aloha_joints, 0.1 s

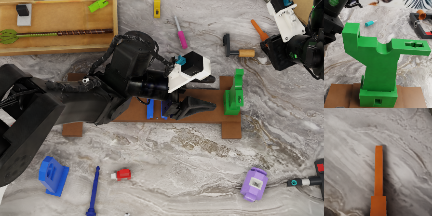R joints -2 116 65 -3 -20 -24, 476 -269 17, 57 31 -76, 46 -89 -1, 36. L joints -38 127 67 35 50 17, 327 -117 72, -2 -96 -27, -100 1 5, 52. Camera -4 -6 834, 36 -2 -93, 1 -100 3
[-0.658, 2.219, 1.169, 0.612, 0.880, 0.289, 0.56, -0.033, 2.024, 1.137, -0.053, -0.340, -0.413, 0.38]

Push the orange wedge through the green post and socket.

[-0.658, 2.219, 1.169, 0.612, 0.880, 0.289, 0.56, -0.019, 2.053, 1.172, -0.046, -0.334, -0.405, 0.37]
